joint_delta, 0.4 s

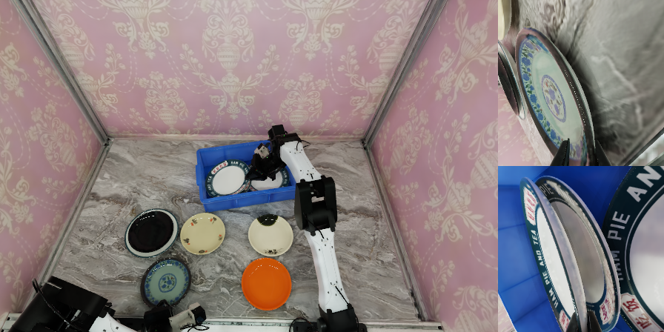R joints 13 146 133 -65 -42 20, 490 -70 72, -2 69 -72, -4 -72 -69, 8. L joints -107 99 38 -64 -39 -45, 64 161 25, 72 22 -65, -64 -16 -76, 20. Camera -107 -91 886, 62 2 -78, 2 -100 -1

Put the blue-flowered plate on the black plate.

R492496482506526490509 L502500509499485508480
